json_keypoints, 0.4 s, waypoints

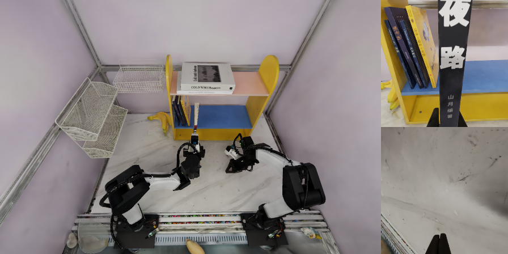R 235 -161 67, -6 57 -82, 31 -77 -56, 0. L 333 25 240, 100 -5 3, -5 -100 -2, 10. Camera -117 50 893, 63 -1 -78, -1 -100 0
{"right": {"points": [241.6, -229.7, 165.5, 231.6, -153.5, 72.8, 237.8, -168.9, 61.6]}, "left": {"points": [212.7, 30.3, 237.3, 331.8, 9.7, 240.1, 333.2, 39.6, 240.8]}}

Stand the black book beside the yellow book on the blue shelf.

{"right": {"points": [241.5, -229.7, 165.4, 231.5, -153.5, 72.7, 237.8, -168.9, 61.5]}, "left": {"points": [212.9, 30.4, 241.4, 332.5, 18.3, 247.2, 332.9, 38.3, 246.7]}}
